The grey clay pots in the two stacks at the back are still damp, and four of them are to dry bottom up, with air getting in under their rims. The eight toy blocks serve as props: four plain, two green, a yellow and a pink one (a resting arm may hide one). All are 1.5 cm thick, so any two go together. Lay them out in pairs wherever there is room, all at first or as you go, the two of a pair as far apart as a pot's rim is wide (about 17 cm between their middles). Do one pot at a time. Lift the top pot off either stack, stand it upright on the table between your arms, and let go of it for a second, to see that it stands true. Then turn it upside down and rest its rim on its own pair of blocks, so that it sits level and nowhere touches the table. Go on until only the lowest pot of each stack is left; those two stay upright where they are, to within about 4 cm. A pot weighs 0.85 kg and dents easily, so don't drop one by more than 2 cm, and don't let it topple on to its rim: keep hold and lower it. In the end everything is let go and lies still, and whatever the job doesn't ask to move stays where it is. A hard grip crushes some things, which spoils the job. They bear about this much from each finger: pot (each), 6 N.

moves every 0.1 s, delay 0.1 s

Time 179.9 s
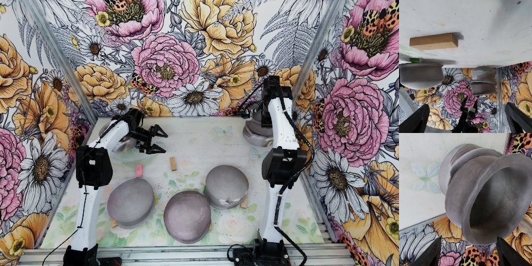C549 R580660408528589537507460591067 L462690398584554499501501600094

R508553508489501502500
R507550508489501502500
R507547508490501502500
R507542507492501502500
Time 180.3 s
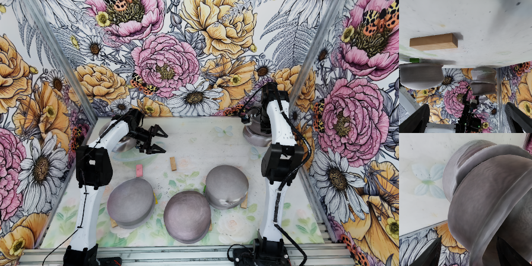C549 R582672410527592529509467594067 L462691398584554499501501600094

R505531504493500501500
R504523504495500501500
R503521504495500501500
R502521502495500501500
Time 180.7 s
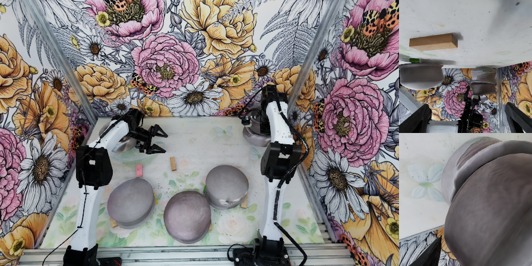C549 R583675411527592528510469595067 L462691398584554499501501600094

R502522500494500501500
R502522498494500501500
R502522498494500501500
R502522498494500501500
